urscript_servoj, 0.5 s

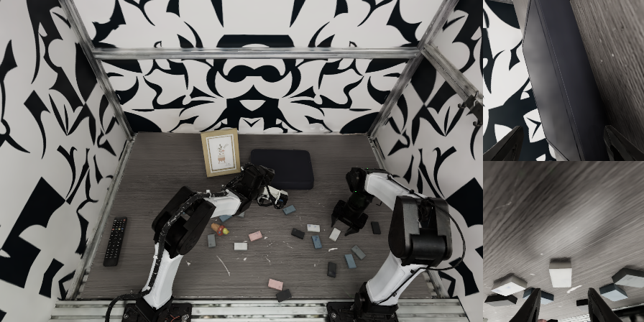R joints -3 103 67 -66 -9 34, 262 -295 41, -21 16 -96, -63 -78 1, 44. L joints -37 122 73 19 -2 87, 447 -50 64, 67 -51 -53, -45 29 -84, 80. Camera -112 65 900, 62 -1 -79, -1 -100 1
servoj([-0.0554, 1.8048, 1.1652, -1.1598, -0.1521, 0.5976]) # right
rq_move(132) # right
servoj([-0.6438, 2.1320, 1.2737, 0.3310, -0.0283, 1.5156]) # left
rq_move(30) # left

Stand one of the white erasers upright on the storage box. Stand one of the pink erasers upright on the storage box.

rq_move(131) # right
servoj([-0.6417, 2.1154, 1.2281, 0.3104, -0.0839, 1.5236]) # left
rq_move(28) # left
